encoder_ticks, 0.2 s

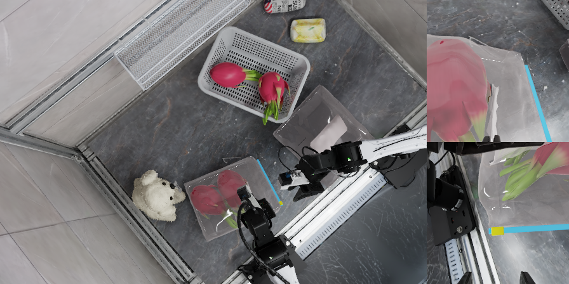R joints 63 94 65 -23 -26 12, 133 103 153, -13 70 -70, 82 -33 -48, 39. L joints -14 40 31 -41 12 -8, 211 215 139, 56 -36 -75, -26 -93 25, 2. Camera 305 304 1351, 11 -9 -99, -65 -76 0
2760,3112,2786,1788,1754,2181,39,1885,2504,2399,1585,2179,1951,2

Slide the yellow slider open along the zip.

2760,3112,2786,1788,1754,2181,38,1880,2497,2393,1586,2208,1944,0
